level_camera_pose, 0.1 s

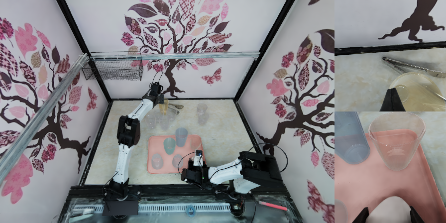R 158 857 316, -2 57 82, 100 8 -3, 50. L -76 733 745, 9 66 74, 100 -4 -9, 0. Camera 896, -1 77 64, 100 1 0
R539714329498557582600508497050 L481683436509566574600496491000

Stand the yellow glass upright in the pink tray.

R541715329499558582600506497044 L481681436509564576600496492000
